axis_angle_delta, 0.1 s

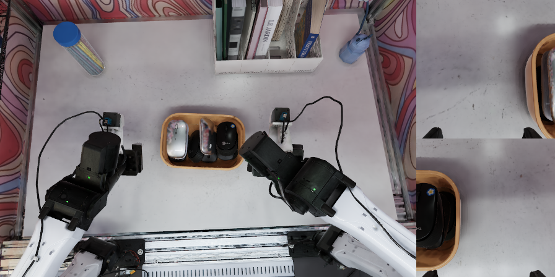R 242 -134 186, 46 -4 -89, -8 -100 0, 68. L 275 222 151, 58 -6 -81, -9 -100 1, 64. Camera 131 17 834, 22 -1 -97, -4 -100 0

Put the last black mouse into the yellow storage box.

right position: -0.5 -0.7 0.4; rotation: -0.54 0.30 0.79 0.5; gripper: 6.6
left rotation: 0.85 0.48 0.24 0.1; gripper: 6.4
